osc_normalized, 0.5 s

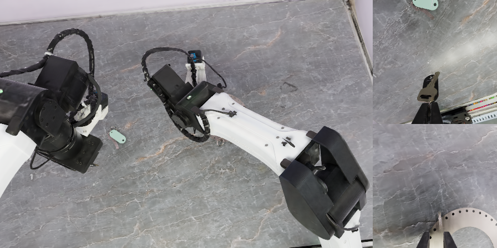R 439 -69 52, 55 -27 -80, -17 -96 21, 15. L 275 198 172, -5 2 -100, -50 -87 0, 2. Camera 127 3 741, 33 -3 -94, -11 -99 0

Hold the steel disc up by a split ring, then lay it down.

[0.008, -0.005, -0.011, 0.002, -0.001, -0.007, 0.72, 0.000, 0.000, 0.000, 0.000, 0.000, 0.000, 1.00]
